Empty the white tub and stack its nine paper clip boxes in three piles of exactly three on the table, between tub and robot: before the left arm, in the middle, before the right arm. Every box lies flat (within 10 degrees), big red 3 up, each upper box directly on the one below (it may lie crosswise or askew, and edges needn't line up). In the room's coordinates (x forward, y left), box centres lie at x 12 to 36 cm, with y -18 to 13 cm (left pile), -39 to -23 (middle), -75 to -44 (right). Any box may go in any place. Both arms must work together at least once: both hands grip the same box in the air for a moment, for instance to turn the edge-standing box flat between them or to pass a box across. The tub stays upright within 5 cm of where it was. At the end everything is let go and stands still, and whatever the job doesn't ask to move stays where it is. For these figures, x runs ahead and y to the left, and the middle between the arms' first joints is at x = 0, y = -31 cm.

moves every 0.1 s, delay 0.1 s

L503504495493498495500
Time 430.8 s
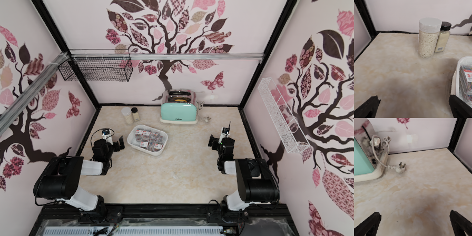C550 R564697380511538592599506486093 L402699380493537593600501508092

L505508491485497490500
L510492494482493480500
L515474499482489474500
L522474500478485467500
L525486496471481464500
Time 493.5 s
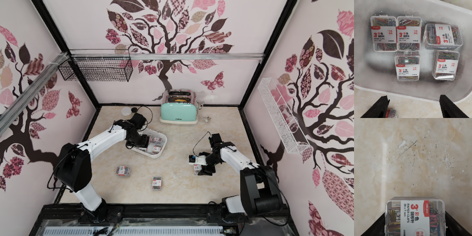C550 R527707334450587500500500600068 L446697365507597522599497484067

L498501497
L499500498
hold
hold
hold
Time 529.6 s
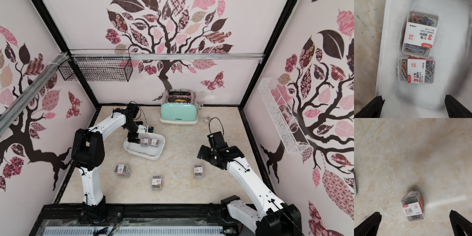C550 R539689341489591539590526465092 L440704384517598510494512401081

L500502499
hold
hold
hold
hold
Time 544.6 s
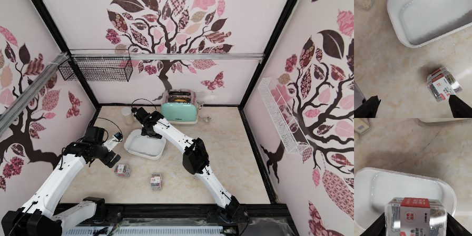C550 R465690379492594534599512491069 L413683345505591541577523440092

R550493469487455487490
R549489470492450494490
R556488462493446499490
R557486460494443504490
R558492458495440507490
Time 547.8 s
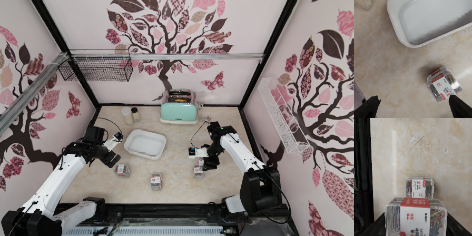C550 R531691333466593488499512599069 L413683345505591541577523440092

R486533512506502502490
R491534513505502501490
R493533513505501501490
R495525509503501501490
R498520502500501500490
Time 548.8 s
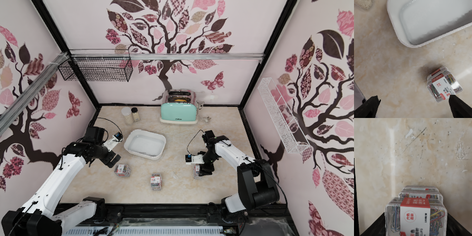C550 R528706332466593489500512599069 L413683345505591541577523440092

R497503504
R498502503
R498502502
R499501501500500500514
R499500501500500500514
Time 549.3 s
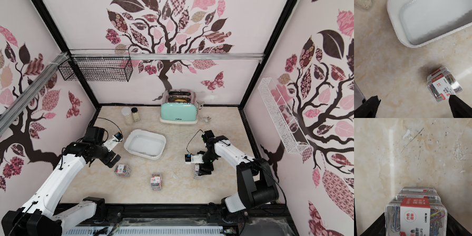C550 R528707333466593489501511599069 L413683345505591541577523440092

R500500500500500500512
hold
hold
hold
R502491495497499499500
R504483490495499498500
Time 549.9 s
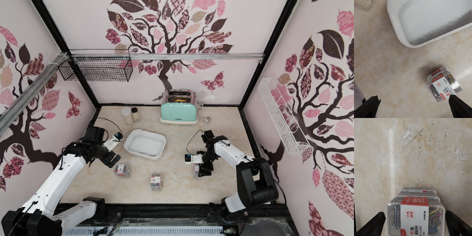C550 R527707333465593489501512599081 L413683345505591541577523440092

R507468494499501495500
R511457500504503493500
R519454513518509489506
R527457523528514485506
R533464528535520483509
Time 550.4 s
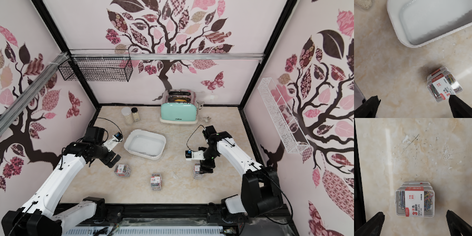C550 R529695334469595498505504600085 L413683345505591541577523440092

R536468534539524484507
R529481521530519489500
R520489509520512494500
R512494506512507496500
R507496506508504497500
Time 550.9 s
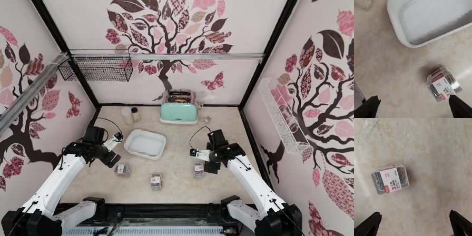C550 R538686338484593534521470593092 L413683345505591541577523440092

R505496508506503498500
R505495508505503498500
R505495507505502498500
R505495507505502498500
R504495506504502499500
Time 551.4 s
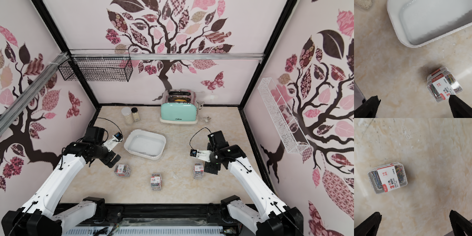C550 R538686338486592536522467592092 L413683345505591541577523440092

R502496504503501499500
R501498502
hold
hold
hold
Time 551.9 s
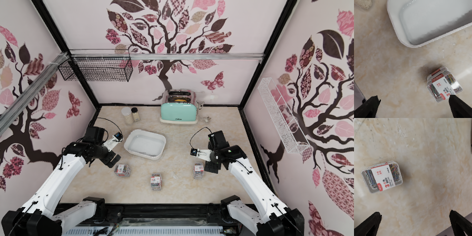C550 R539686339488591539523464591092 L413683345505591541577523440092

hold
hold
hold
hold
hold
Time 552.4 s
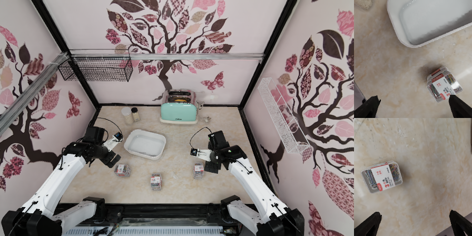C550 R539685339488591539523464590092 L413683345505591541577523440092

hold
hold
hold
hold
hold
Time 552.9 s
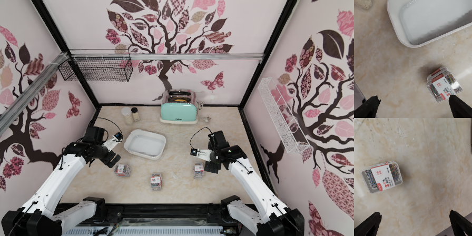C550 R539685339488591539523464590092 L413683345505591541577523440092

hold
hold
hold
hold
hold
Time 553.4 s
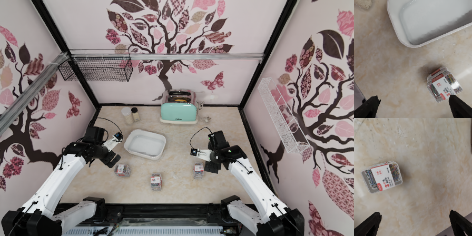C550 R539685339488591539523464590092 L413683345505591541577523440092

done
